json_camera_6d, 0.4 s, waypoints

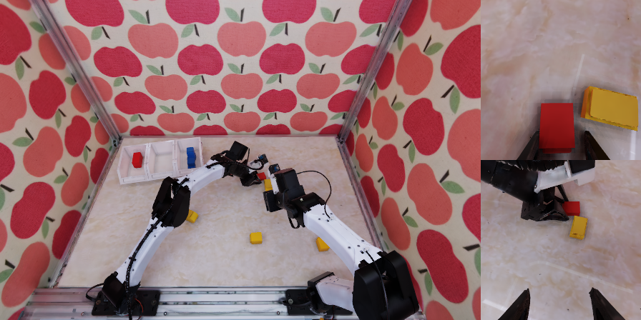R 120 130 855, -20 3 98, 95 -22 20, 58. L 76 79 1049, 67 32 67, 28 73 -62, 44. Camera 873, -1 -64 -77
{"right": {"position": [0.120, 0.130, 0.855], "rotation": [-0.226, -0.974, -0.017, 0.954, -0.225, 0.197], "gripper": 0.058}, "left": {"position": [0.076, 0.079, 1.049], "rotation": [0.686, -0.606, -0.403, 0.279, 0.730, -0.624], "gripper": 0.044}}

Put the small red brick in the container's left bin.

{"right": {"position": [0.120, 0.129, 0.855], "rotation": [-0.226, -0.974, -0.018, 0.954, -0.225, 0.196], "gripper": 0.058}, "left": {"position": [0.079, 0.073, 1.051], "rotation": [0.674, -0.611, -0.416, 0.288, 0.735, -0.614], "gripper": 0.045}}
